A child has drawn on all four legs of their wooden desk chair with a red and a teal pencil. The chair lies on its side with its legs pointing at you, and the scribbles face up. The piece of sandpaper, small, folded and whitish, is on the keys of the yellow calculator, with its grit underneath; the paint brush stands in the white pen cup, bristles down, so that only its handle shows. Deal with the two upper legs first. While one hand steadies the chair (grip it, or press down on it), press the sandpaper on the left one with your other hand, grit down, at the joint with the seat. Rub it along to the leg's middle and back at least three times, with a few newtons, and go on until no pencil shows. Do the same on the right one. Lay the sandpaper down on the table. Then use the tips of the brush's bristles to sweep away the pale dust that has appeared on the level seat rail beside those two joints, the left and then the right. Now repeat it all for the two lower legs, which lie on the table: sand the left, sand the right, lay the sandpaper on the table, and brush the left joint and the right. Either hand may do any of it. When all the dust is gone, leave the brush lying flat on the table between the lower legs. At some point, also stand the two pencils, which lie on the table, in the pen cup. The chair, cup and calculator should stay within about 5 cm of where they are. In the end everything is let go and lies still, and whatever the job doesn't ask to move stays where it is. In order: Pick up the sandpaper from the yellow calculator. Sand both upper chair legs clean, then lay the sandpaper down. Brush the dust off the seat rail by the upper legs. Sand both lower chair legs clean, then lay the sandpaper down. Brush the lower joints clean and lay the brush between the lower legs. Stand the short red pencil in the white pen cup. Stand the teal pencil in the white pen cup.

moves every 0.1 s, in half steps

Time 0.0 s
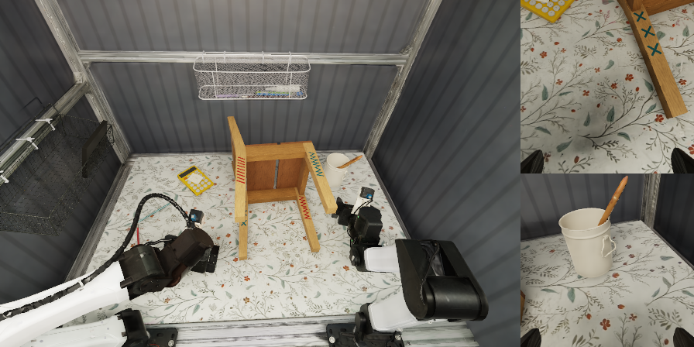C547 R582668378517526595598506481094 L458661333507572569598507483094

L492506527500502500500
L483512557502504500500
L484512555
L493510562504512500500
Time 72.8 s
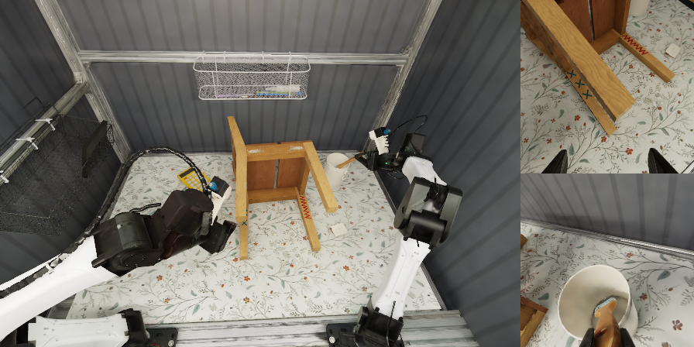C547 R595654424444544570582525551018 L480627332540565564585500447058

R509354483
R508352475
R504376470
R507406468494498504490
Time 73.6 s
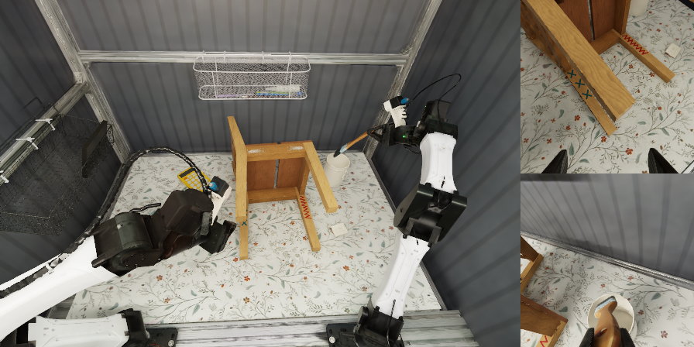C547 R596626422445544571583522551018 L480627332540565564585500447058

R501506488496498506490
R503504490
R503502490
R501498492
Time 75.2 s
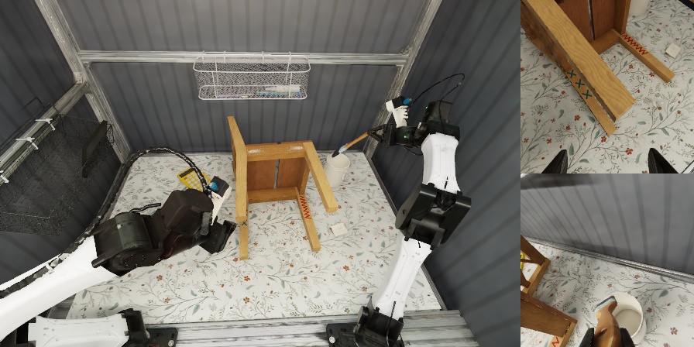C547 R596625420444543571583528549018 L480627332540565564585500447058

R413352479527536508490
R411344487536542507490
R415366487533546509490
R419388487529550510490
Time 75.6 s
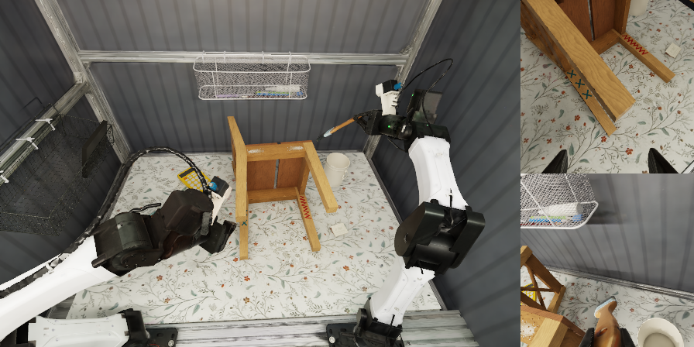C547 R574604413452532582588526541018 L480627332540565564585500447058

R435410489523548510490
R451422488519546508490
R463430487517544507490
R488448495516536505490
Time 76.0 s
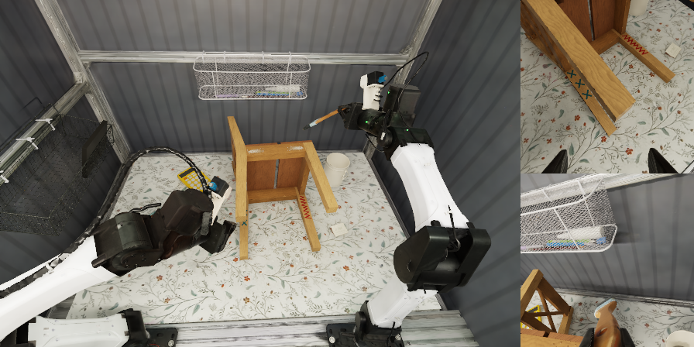C547 R559595409463525589591526531018 L480627332540565564585500447058

R483454489514534505490
R475454484512534505490
R456450474512534505490
R470450478512528503490
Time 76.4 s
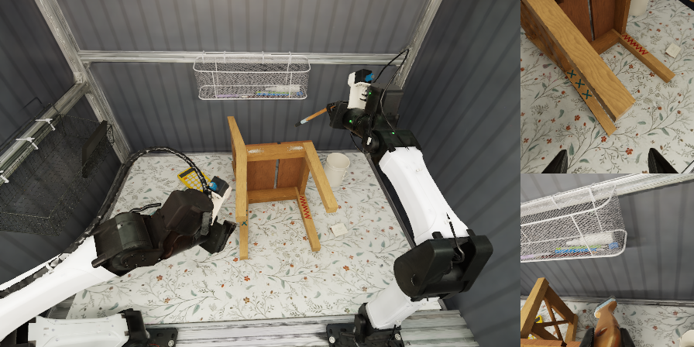C547 R549592406469523592593526525018 L480627332540565564585500447058

R476454472510528503490
R478462472508532505490
R463464465506532504490
R472466470506526504490
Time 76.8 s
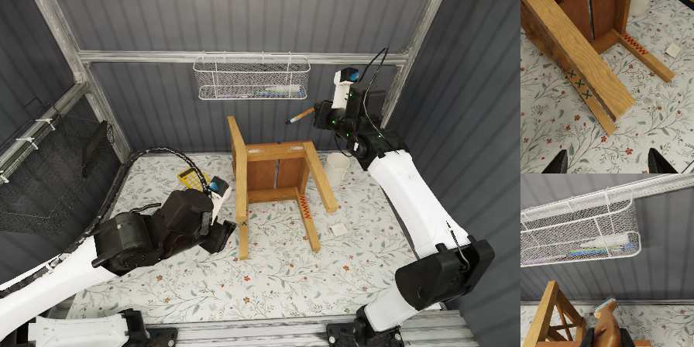C547 R539589401474523594595525520018 L480627332540565564585500447058

R480466468506528504490
R483464467504530504490
R465458457504530504490
R477454464506524506490
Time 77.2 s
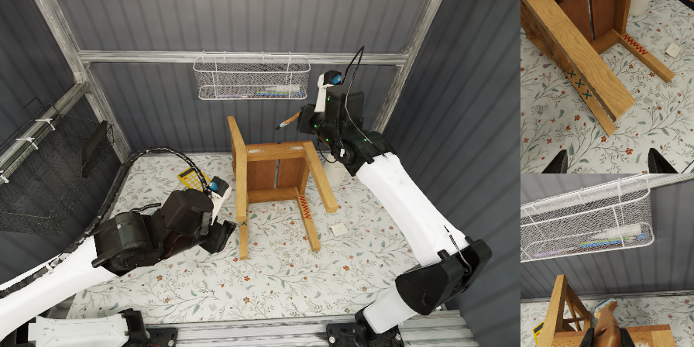C547 R531589396478525594596524515018 L480627332540565564585500447058

R483460467506526506490
R483474467502528504490
R463478459498528504490
R472480470500524504490
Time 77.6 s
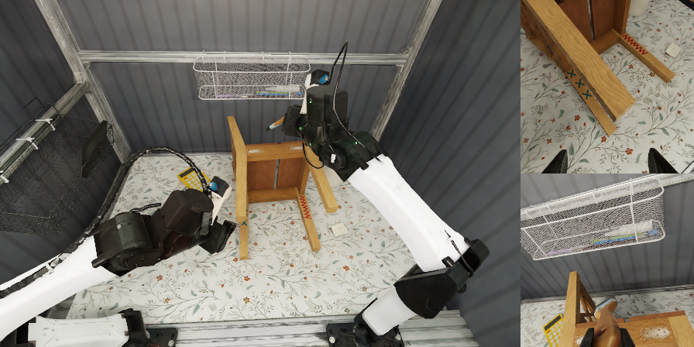C547 R522586388481525595596525512018 L480627332540565564585500447058

R476492476496526504490
R474508476492528501490
R458510469490526501490
R470508476492522501490
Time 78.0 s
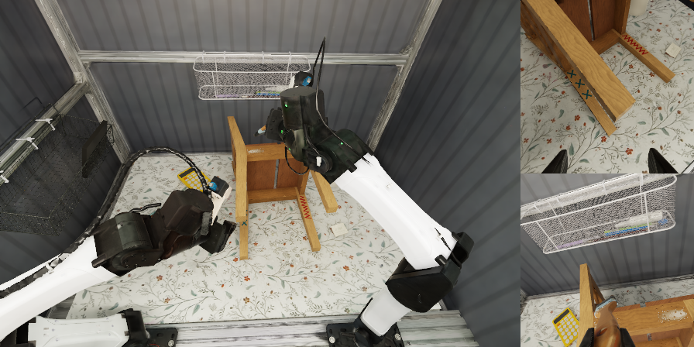C547 R511585381484529594596526508018 L480627332540565564585500447058

R480512480492524501490
R487514483492526501490
R483512481492526501490
R480514480494522502490
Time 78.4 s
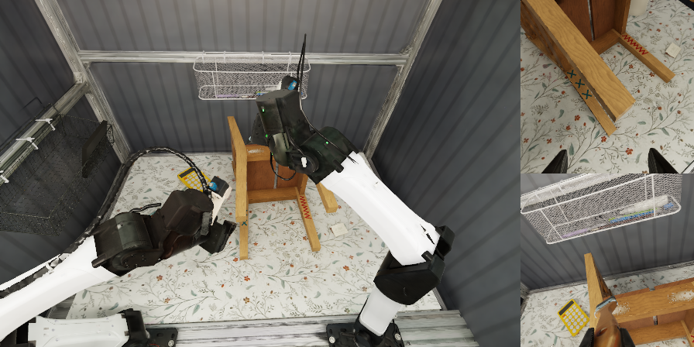C547 R504586376487534593596527504018 L480627332540565564585500447058

R489514485494522500490
R504510494498522498490
R511508507502520498490
R517510515504518498490
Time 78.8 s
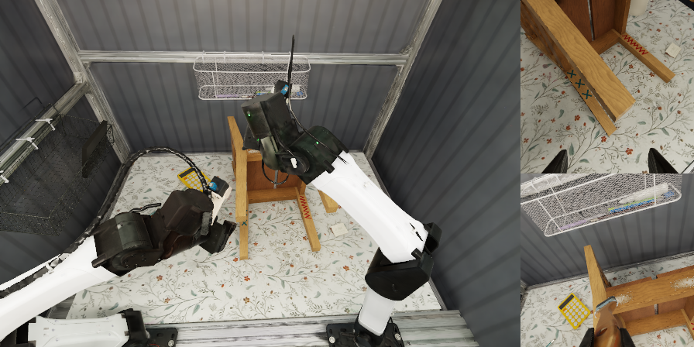C547 R502589374489538592596527500018 L480627332540565564585500447058

R514512521504516500490
R514512523504516500490
R512506523506516502490
R512504525508514503490
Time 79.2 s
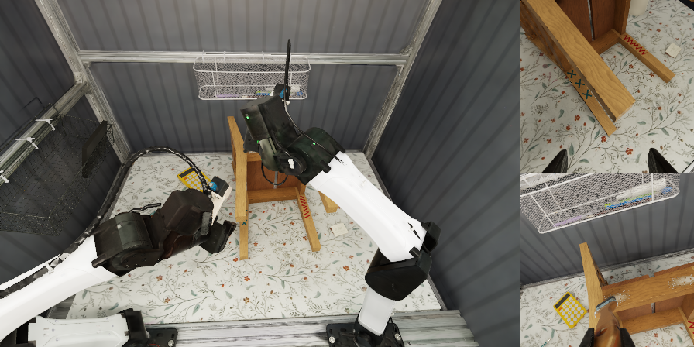C547 R502591375491539592597525499018 L480627332540565564585500447058

R508506523508514503490
R511500519508512503490
R511490515508512505490
R511486513508512505490
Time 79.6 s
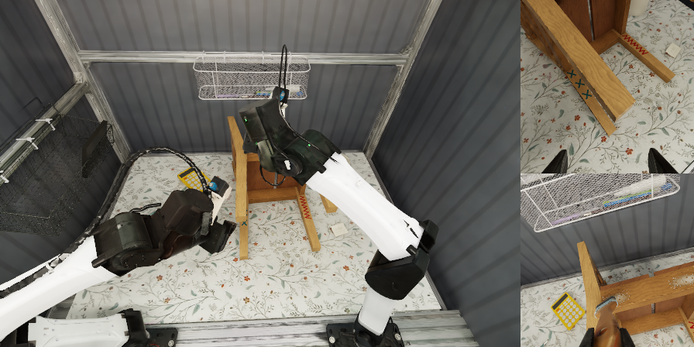C547 R502593377492539592597525498018 L480627332540565564585500447058

R511486511508512505490
R511486511508512503490
R511486511508512503490
R511486511508510503490
R509490509506510502490
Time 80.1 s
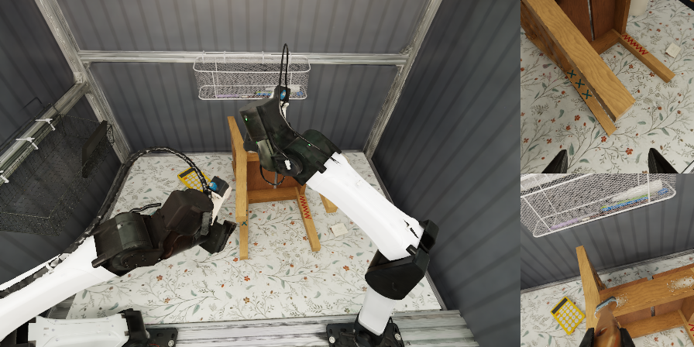C547 R503592378494537593597526496018 L480627332540565564585500447058

R506494506504506502490
R502498504
hold
hold
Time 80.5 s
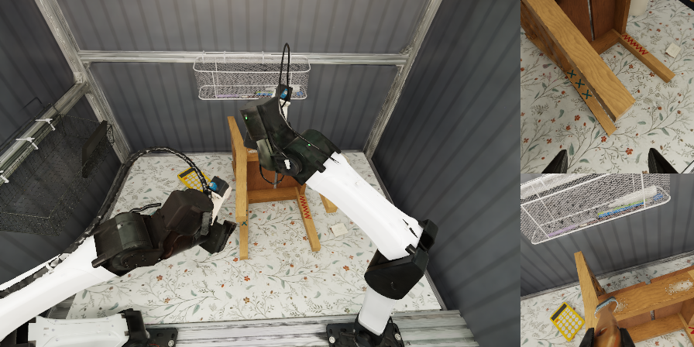C547 R503591378496536593596527494018 L480627332540565564585500447058

hold
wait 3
R498512502
R498524506
R498536506
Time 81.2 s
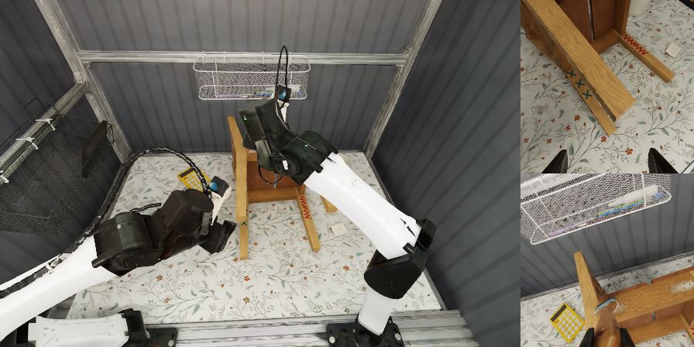C547 R503594380497536593596526493018 L480627332540565564585500447058

R500542500
R503526490
R505530486
R505530484496498498490
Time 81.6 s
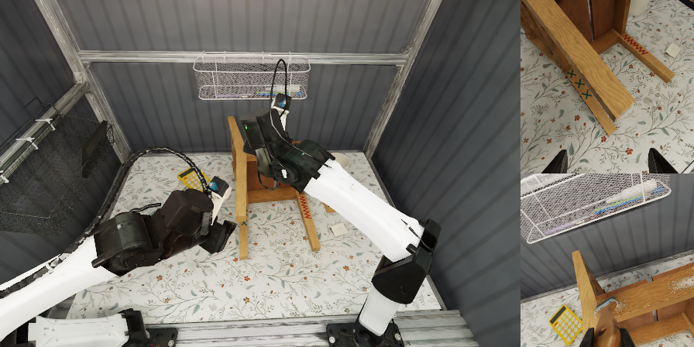C547 R503597380496534594595529493018 L480627332540565564585500447058

R507530483496500496490
R513528485494506494490
R523526486493510491490
R527526488493514491490
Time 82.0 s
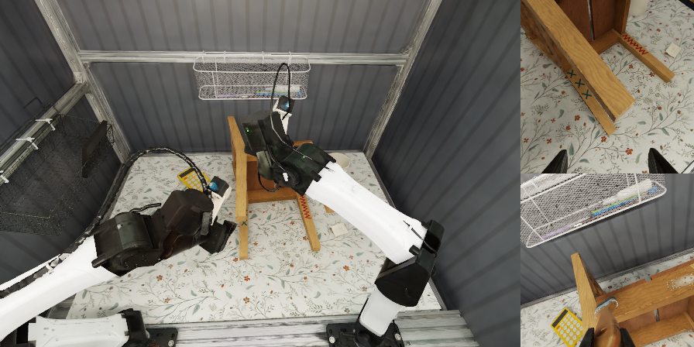C547 R504597379498533594594532491018 L480627332540565564585500447058

R531524488491518489490
R535524489491520487490
R535524489491520485490
R533524491491520487490
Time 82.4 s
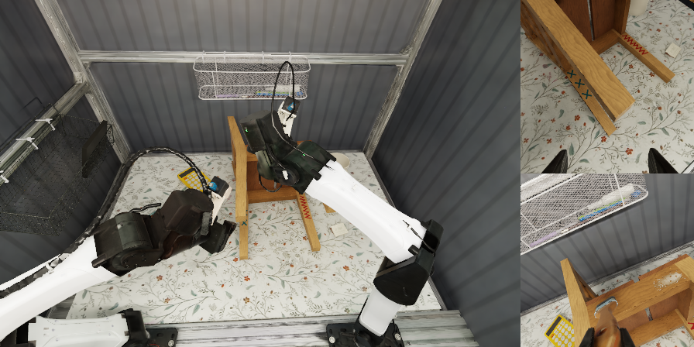C547 R508597379506533594593533482018 L480627332540565564585500447058

R533524491491520487490
R521524492493510487490
R509524489493502485490
R497524488493492485490
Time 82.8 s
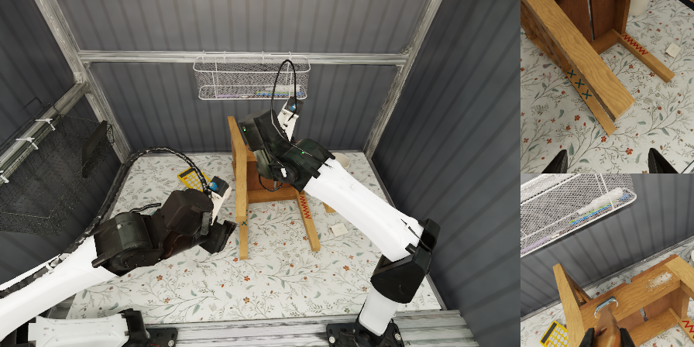C547 R510597379511534594592533478018 L480627332540565564585500447058

R489524487493486485490
R483524487493482485490
R479524484493478487490
R473524484491474489490
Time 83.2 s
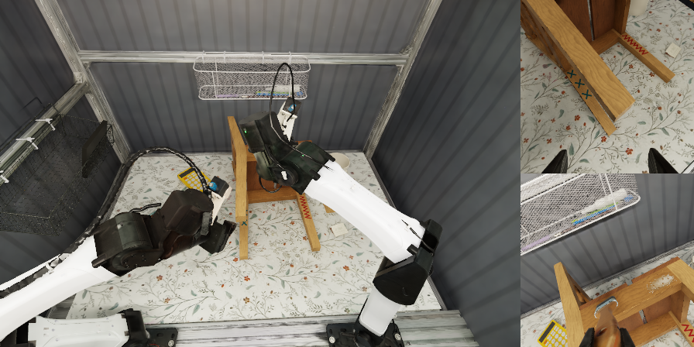C547 R509597379509532594593531480018 L480627332540565564585500447058

R467522483491470491490
R463522483491468491490
R461524481491466491490
R476524480491478493490
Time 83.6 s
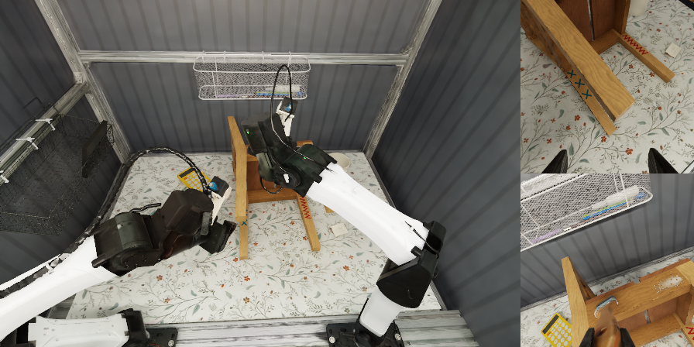C547 R507597379503532595595529487018 L480627332540565564585500447058

R488524479491488493490
R500524480490496495490
R506524478490502495490
R512524477490506495490
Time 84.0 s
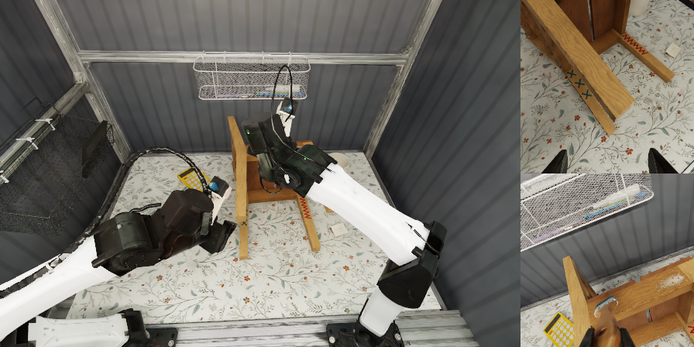C547 R507598379503532595594530487018 L480627332540565564585500447058

R518524475491510493490
R524522478491512489490
R530522478489516489490
R530520472491516487490
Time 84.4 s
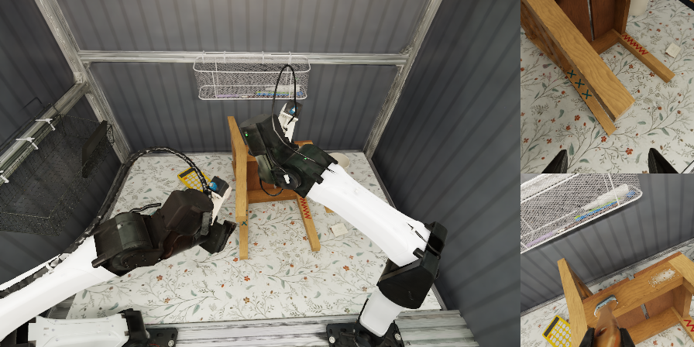C547 R509598377508533594592533480018 L480627332540565564585500447058

R531520466491514487490
R523508458491508487490
R522494450491504487490
R522478446491500485490
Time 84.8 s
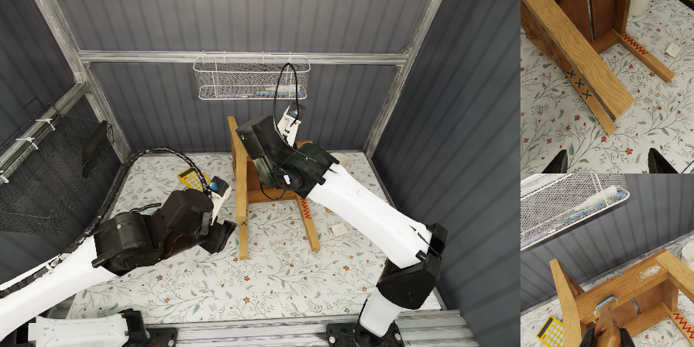C547 R511597373512534593592532476018 L480627332540565564585500447058

R520466449495498490490
R519476463495500490490
R516494475495500490490
R511512485495502488490
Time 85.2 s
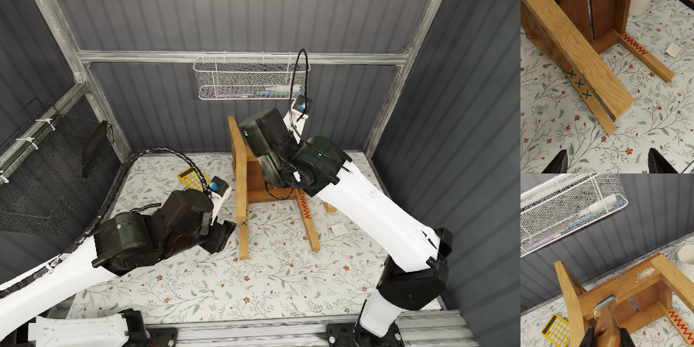C547 R513590368511535593592532477018 L480627332540565564585500447058

R505518488495500488490
R505516490495500490490
R503516490495500490490
R503514492495500492490
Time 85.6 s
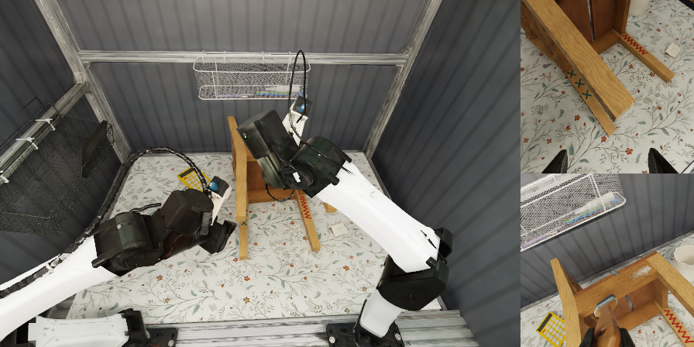C547 R513591367512536593593529477018 L480627332540565564585500447058

R502510494496500494490
R502508498
R500504500
hold
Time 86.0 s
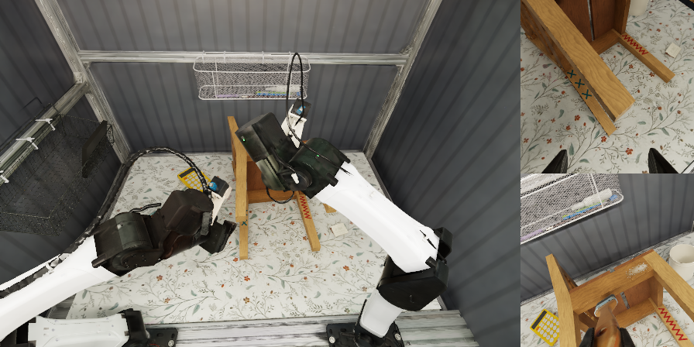C547 R514593366513537592594526476018 L480627332540565564585500447058

hold
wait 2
R519482510502506500490
R541468517504512500490
R566458529504518502490
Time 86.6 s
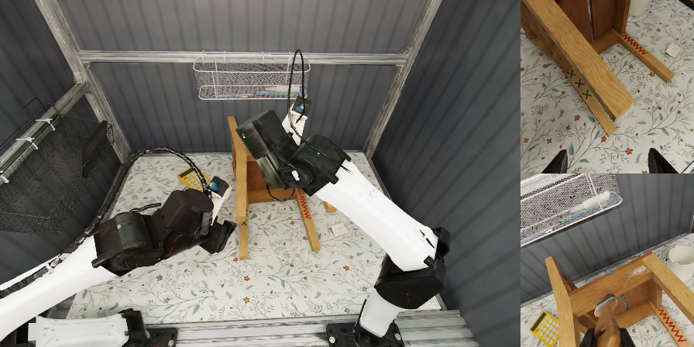C547 R514592367514536592593526475018 L480627332540565564585500447058

R585458535504522502490
R568470528502518500490
R564488531498514498490
R563500537496514498490
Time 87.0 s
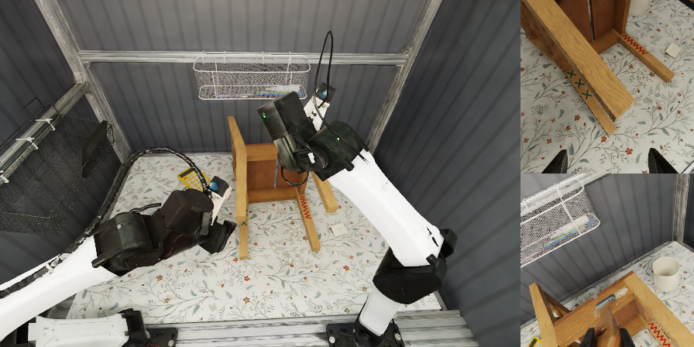C547 R527586373525535590589529464018 L480627332540565564585500447058

R550506532496510500490
R539516535496506502490
R523528538496500502490
R515536539
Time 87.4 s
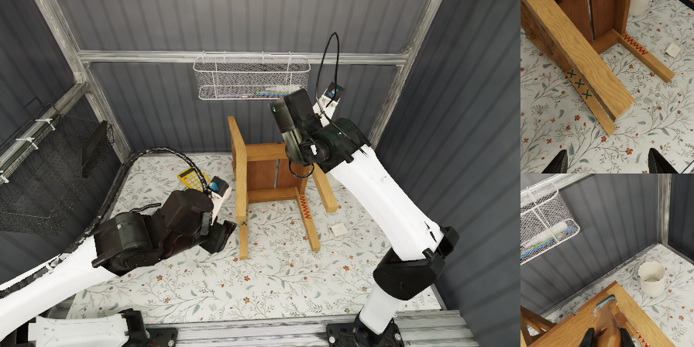C547 R535591379533537587586525456018 L480627332540565564585500447058

R515526537502496506490
R506512521505494508490
R503502508507492511490
R502512502505492508490
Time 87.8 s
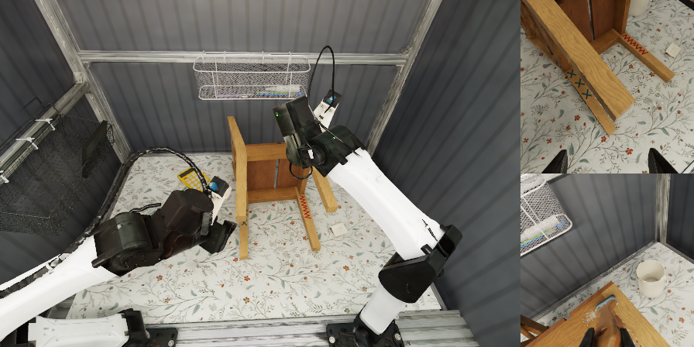C547 R536596382534537587586525456018 L480627332540565564585500447058

R500522504503492508490
R498526502502494506490
R494528502498492504490
R488526501496488502490
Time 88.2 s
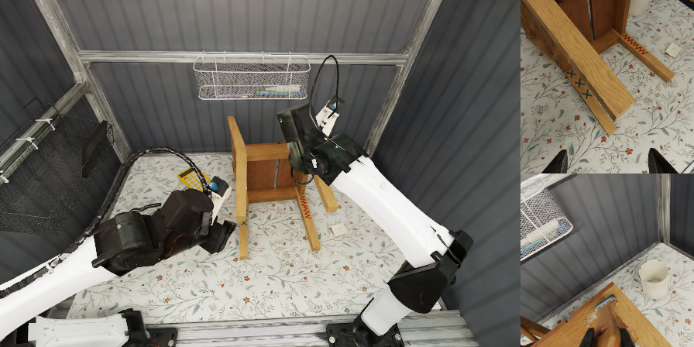C547 R537597381533534588585530457018 L480627332540565564585500447058

R484524497494484500490
R476524498492480499490
R472522500490476497490
R466520499490472497490
